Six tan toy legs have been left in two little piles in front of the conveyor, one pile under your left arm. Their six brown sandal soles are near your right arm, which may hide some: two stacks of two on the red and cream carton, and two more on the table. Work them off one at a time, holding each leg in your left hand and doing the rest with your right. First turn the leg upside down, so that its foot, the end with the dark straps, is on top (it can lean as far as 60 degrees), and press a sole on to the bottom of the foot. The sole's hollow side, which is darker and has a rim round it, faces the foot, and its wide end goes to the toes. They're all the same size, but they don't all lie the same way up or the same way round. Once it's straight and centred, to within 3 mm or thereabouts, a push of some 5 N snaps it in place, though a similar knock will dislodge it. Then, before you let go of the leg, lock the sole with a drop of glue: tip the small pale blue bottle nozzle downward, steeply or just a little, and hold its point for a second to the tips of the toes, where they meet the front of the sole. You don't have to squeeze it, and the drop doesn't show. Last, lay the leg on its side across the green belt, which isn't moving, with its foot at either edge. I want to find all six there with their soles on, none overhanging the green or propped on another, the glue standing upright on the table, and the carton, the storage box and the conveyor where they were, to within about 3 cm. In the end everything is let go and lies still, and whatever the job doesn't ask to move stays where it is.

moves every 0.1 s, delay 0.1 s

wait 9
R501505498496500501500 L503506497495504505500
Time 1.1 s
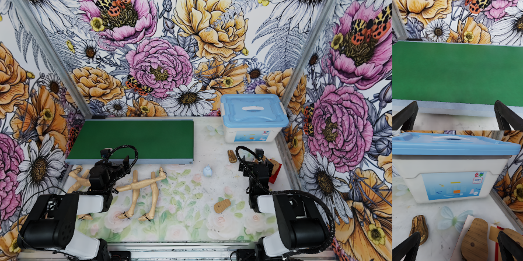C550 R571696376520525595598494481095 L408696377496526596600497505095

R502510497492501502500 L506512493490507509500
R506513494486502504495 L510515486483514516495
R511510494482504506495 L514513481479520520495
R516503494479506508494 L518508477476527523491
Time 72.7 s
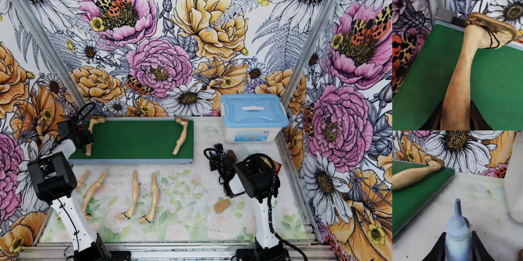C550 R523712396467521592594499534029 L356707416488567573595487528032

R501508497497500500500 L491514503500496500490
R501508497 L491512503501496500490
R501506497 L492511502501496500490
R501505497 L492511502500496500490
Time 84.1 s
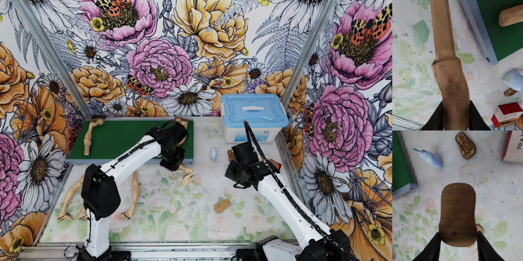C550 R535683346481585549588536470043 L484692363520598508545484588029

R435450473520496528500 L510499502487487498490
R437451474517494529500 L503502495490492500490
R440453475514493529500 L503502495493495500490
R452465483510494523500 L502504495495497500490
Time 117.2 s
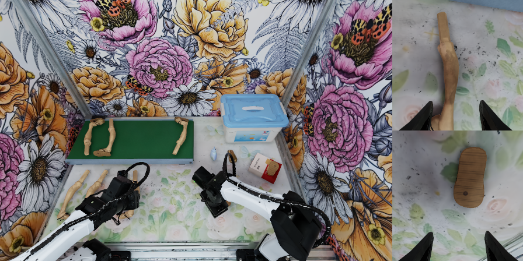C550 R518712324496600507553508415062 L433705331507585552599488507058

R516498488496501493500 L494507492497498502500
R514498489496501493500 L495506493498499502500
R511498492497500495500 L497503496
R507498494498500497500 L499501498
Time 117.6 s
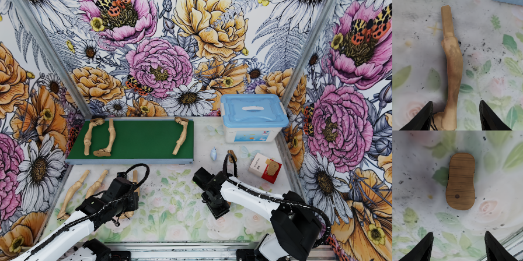C550 R521712322501600505552504415062 L432706330505586550599489509058

R503498497
R501498499
hold
R499498501
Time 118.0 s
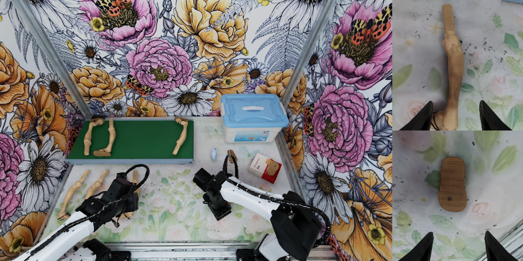C550 R523712320504600503552500415062 L431707329504586550599490509058

R498499501
R498499501
hold
hold
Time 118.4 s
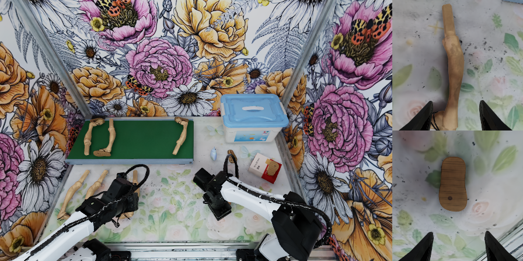C550 R522711321503600503552501415062 L431707329504586550599490509058

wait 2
R498504506502499502500 L504500506501501498500
R497508512503499503500 L508500513501503496500
R502517517503500502500 L509506522500503495500
R509526518 L510511529498503493500
R515533512499502498500 L508514532498502493500
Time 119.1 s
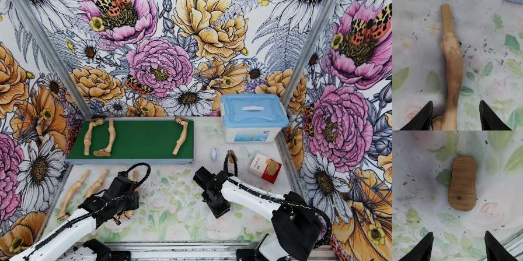C550 R521712324500600507552506415062 L432709332505587548599489510058

R517535505497501496500 L507513533499502493500
R513528500497500497500 L508510530501503494500
R511521499497500497500 L508508528503503495500
R508515498498500498500 L508506523504503496500
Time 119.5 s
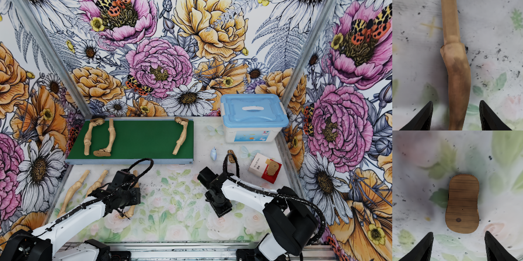C550 R525719326501600505551504414062 L431717337506591542599488512058

R507513498498500498500 L507506519503502497500
R507512497497500497500 L505505513502502497500
R507511497497500497500 L503505508500501498500
R507511497497500497500 L503503506
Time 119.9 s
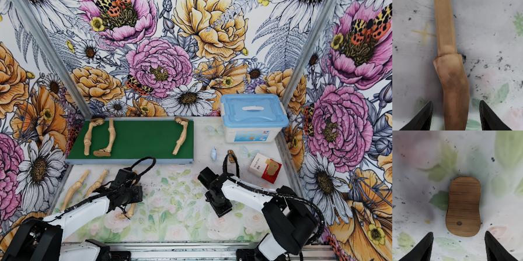C550 R525720326501600506551504414062 L431720341507590542599487511058

R507510497497500498500 L503502505
R507509497 L503501505
R505506497 L503500504501502498500
R501503499 L503500504501502498500
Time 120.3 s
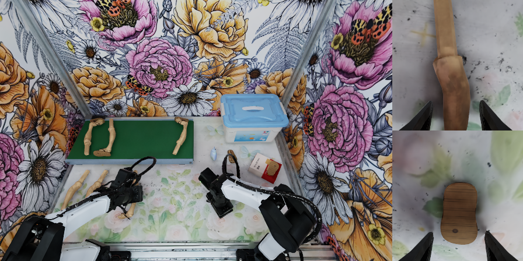C550 R526722326503600504551501414062 L431721341507590542599487512058

R500501500 L503500504
L502500503
L502500502
L501500501
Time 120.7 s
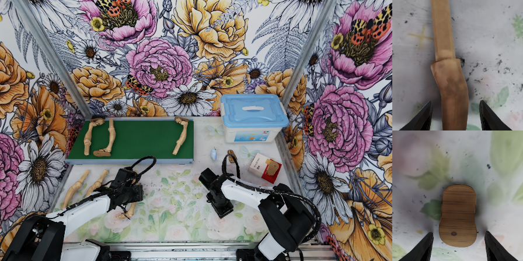C550 R527723326503600503551501414062 L432721342508590543599486510058

hold
hold
hold
hold
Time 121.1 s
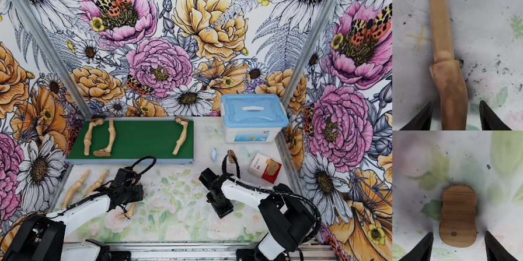C550 R527723326503600503551501414062 L432721342509590543599486510058

R499500499500500500495 L500500500500499500460
R500500499500500500495 L500500500500499500460
R500500499500500500494 L500500500500499500462
R500500499500500500494 L500500500500499499472
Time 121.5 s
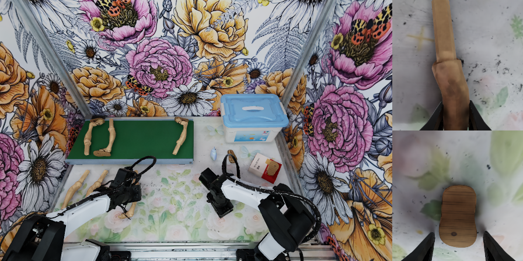C550 R527723326503600503551501414058 L432721342509590543599486510029

R499499499500500500494 L500500500500500499472
R499499500500500500494 L500500500500500499472
R499499500500500500494
R499499500500500500494
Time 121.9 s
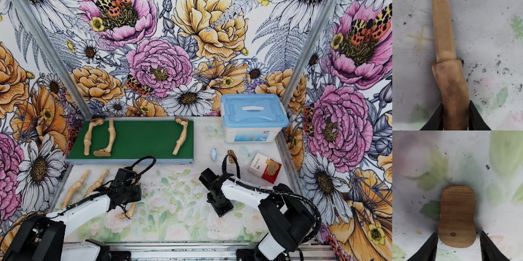C550 R527723326503600503551501414049 L432721342509590543598486510029

R499499500500500500494
R499499500500500500494
R500499500500500500494
R500499500500501500494
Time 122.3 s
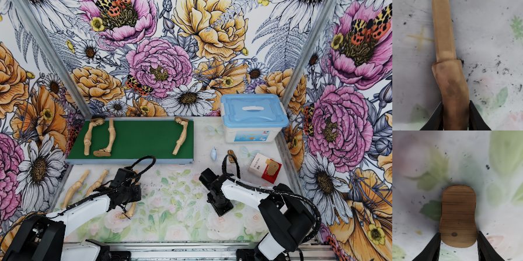C550 R527723326503600503551501414043 L432721342509590543598485510029

R500499500500501500495
R500499500500500500495
R501496499500500499507 L499497496499500501490
R502492497 L498494492497499501490
R500481499501497500500 L501482490496495499490
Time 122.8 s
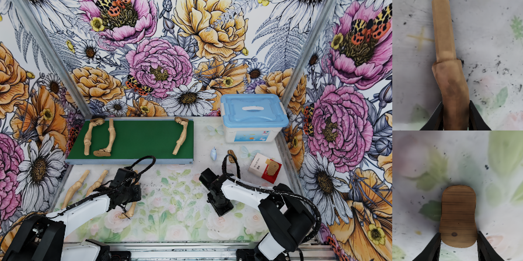C550 R527723325504600503551500414043 L432721342509590543598485510029

R497470502504493502500 L504471488495492497490
R486453509514485508500 L519461497492483490490
R477442513522477512500 L533456506490476484490
R471431513531470516500 L552461515483469481490
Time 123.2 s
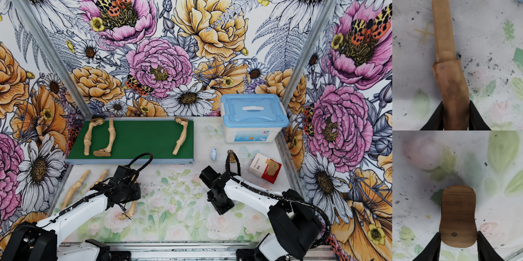C550 R525714326499600509556508418043 L435713341510591540596481520029

R467424514537467517500 L563470517476465480490
R464419515542466518500 L570476518471461482490
R462416516545467518500 L570476517469459484490
R463420516544471518500 L567475515470459488490
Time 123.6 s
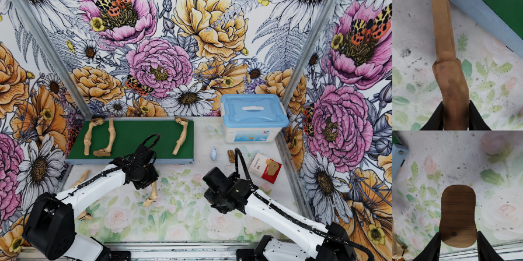C550 R516692326473589536573544448043 L456703352519594527580469551029

R464422515543475518500 L563476513469461492490
R470443514534482514500 L553481508472467495490
R475461512526487510500 L545485505475473498490
R482480512517493506500 L527491497481481500490
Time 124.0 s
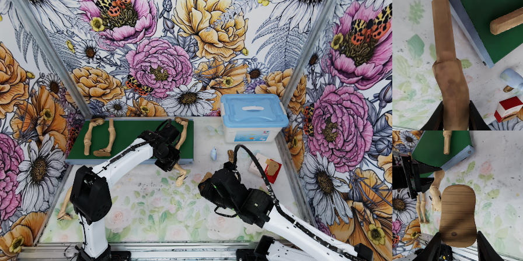C550 R507673329448566554572568487043 L482694365525596513551475582029

R487490511511496504500 L517493493486488502490
R490491509509498503500 L504497487489493503490
R491490508507499503500 L500499487492496503490
R492489507507499504500 L498500487493498503490
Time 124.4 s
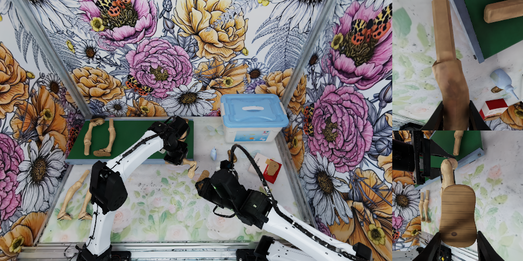C550 R506673329446564555572568492043 L486692367525596508543481588029

R493489507507499504500 L499501488495499503490
R493488507507499504500 L500500490496500502490
R493489507507499504500 L500500491496500502490
R494489506506500504500 L500500493497500502490
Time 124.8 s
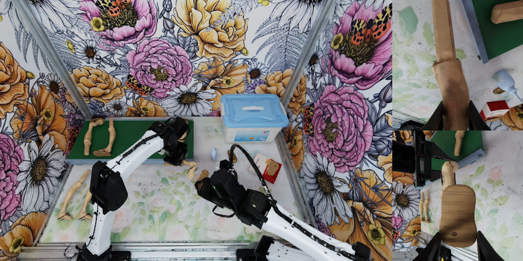C550 R505673330446563556572569493043 L486693365524597506542484589029

R495491504504500503500 L500500495
R497493503503500502500 L500501497
R499496502
R500498501
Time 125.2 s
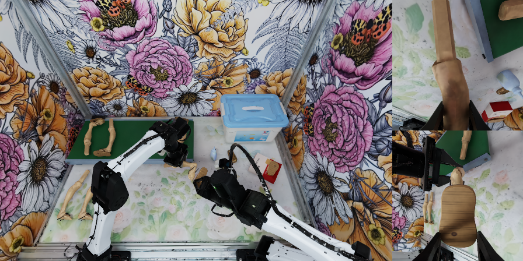C550 R504671331444559558571571496043 L486693364523597504542486589029

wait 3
R500500500499500501500
R498499502
R496500504499501502500
R494500506498501503500
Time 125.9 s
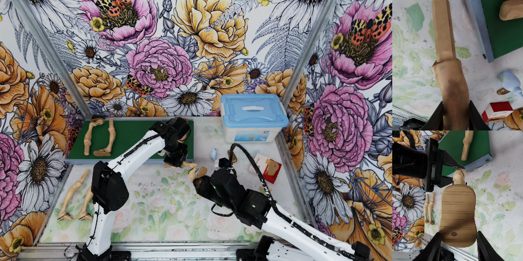C550 R503670331444558559570571497043 L486693364523597504542487590029

R492502510498501503500
R491502513497502503500
R490502513498501503500
R489500512498501504500
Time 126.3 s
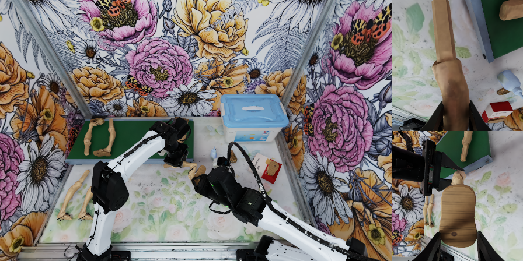C550 R502672334445559559570571495043 L486693364523597504542487590029

R488499511499500504500
R488500511499500504500
R489501510499500503500
R491502508499500503500
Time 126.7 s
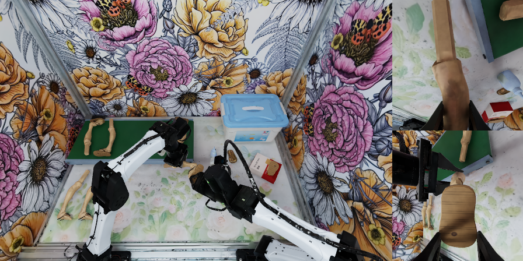C550 R500674337445559559570571494043 L486693364523597504542487590029

R493504505
R494504504497500501500
R494508502497499501500 L508494493498501496490
R495511500496498500500 L515490487496503493490
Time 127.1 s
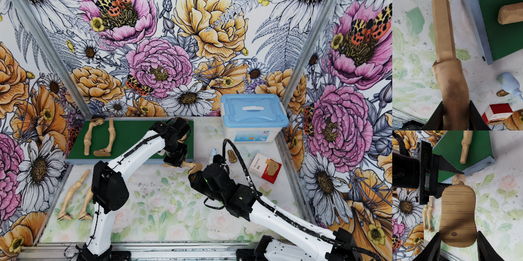C550 R499675338445559559570571493043 L485693364521598505542486590029

R495516498494498499500 L523484479494504489490
R495520496493497497500 L530478471492506486490
R496526494492496496500 L535474464490507483490
R496530493491495495500 L541468457488508480490
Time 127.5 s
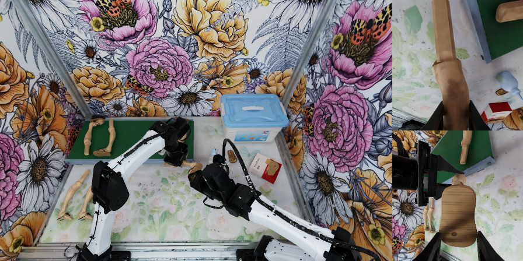C550 R498675339445559560569572492043 L486692364523597505543485589029

R496531492491495494500 L541468456487508479490
R496531491491495494500 L542466455487508479490
R496529491491495495500 L540466456487508479490
R497528492492495495500 L540467456487507479490
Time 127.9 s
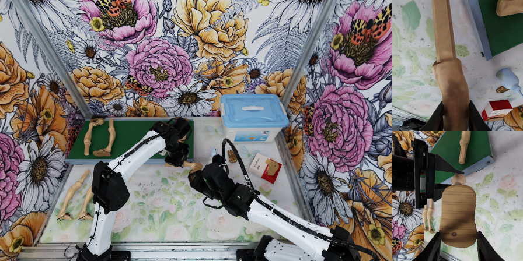C550 R499676339446559559569572491043 L487692364524597505543485589029

R497528492492495495500 L540467456487507479490
R497528491492495495500 L540467456487507479490
R497522493493495496500 L531474466490506484490
R497515495495496497500 L522482475492504488490
R497510496496497498500 L513489484495502492490
R497504498498497499500 L504496493497500497490
R497502498499498500500 L500498496498500498490
R497499499 L497501499499499500490
R497500499 L497501498
R497500499 L497501498
R497500498 L497501498
R497500498 L497501497
R497500498 L497501497
R497500499 L498501497
R497499499 L498500497
R497498499 L499499497
R497498499 L499498498
R498497499 L499497499
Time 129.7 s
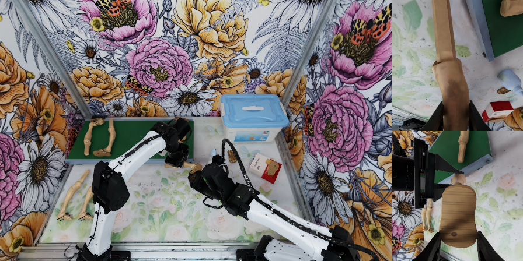C550 R498677339446560558569571491043 L487693364523597504543486589029

R498497500 L499497499
R498497500 L499497499
R498497500 L499497500
R498497500 L499496500
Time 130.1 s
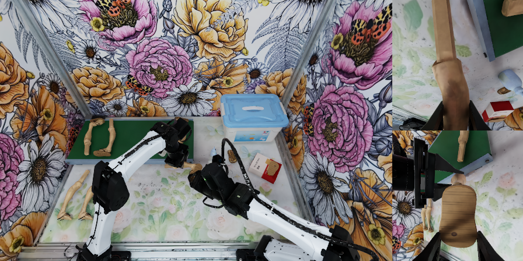C550 R498677339446561558570571490043 L487693363524597503543487589029

R499497501 L499496500
R499498501 L499497500
L499498500
hold
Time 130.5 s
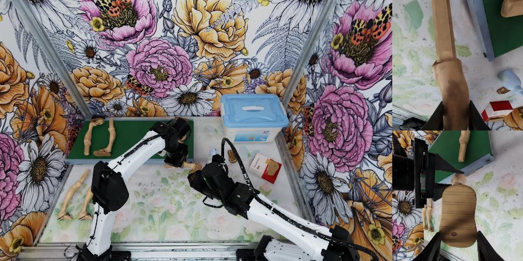C550 R498676339445561558570571491043 L487693363524597504542486590029

hold
hold
R500499500501500501515
R500500500501500501515
R501501501500501501509
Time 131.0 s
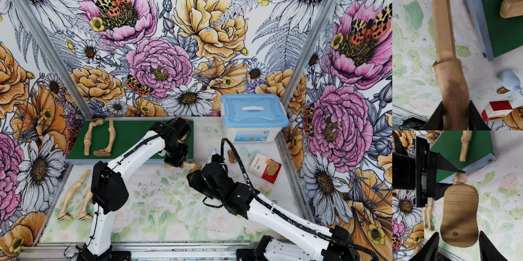C550 R497675339443559557569572494056 L486693363524597504542486590029

R504503501
R504504501499503499500
R504504500
R508502496499502498500
R512500493499501496500
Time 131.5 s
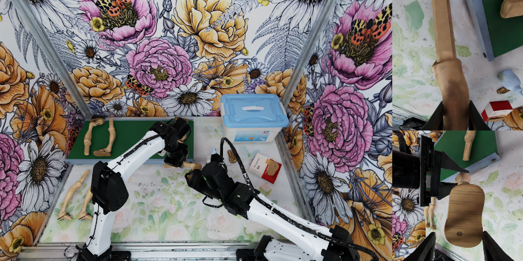C550 R497675339443559557569573494056 L486693363523597504542486590029

R519490496507497495500
R524481500516493493500
R532478518530491490500
R537482533541491487500
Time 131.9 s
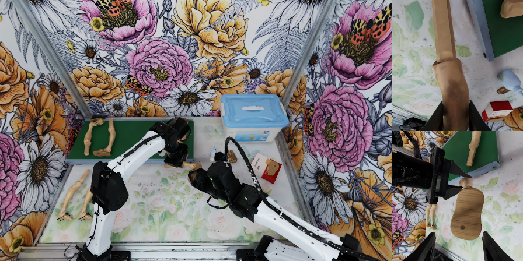C550 R502669339442553561569572503056 L486693363523597504542486590029

R539499546544494483500
R536507551545496480500
R528515550541497480500
R522518548538498481500
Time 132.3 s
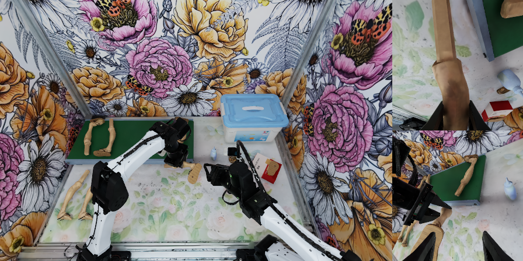C550 R517673353450537578580554526056 L486693363523597504542486590029

R515518544535499482500
R513515541533499483500
R510513541532500483500
R511514541531501483500
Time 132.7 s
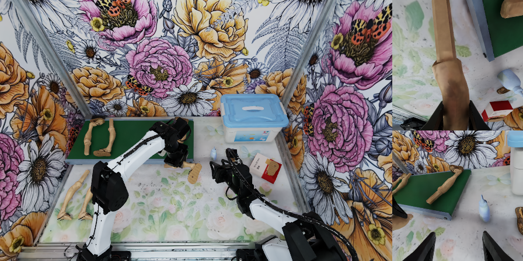C550 R524689367457528586589528535056 L486693363523597504542486590029

R510526535524501484500
R511536529517502485500
R509531520511501489500
R507522515507501492500
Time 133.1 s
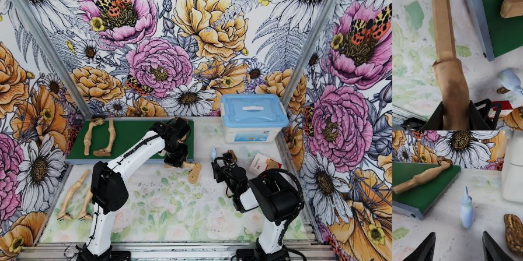C550 R527707377462525589593507537056 L486693363523597504542486590029

R504503511507501496500
R502495508506501498500
R502495505504501499500
R502498504
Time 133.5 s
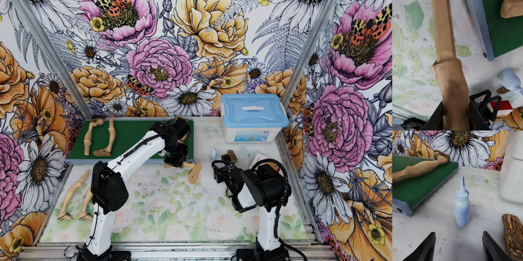C550 R528710379463523590593501538056 L486693363523597504542486590029

R503501503
R503502503
R503502502
R502503501
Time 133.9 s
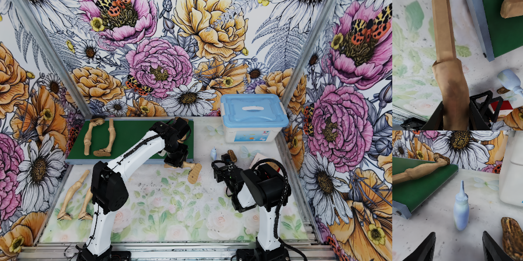C550 R528710380464521591593500537056 L486693363523597504542486590029

R501502500
hold
hold
hold
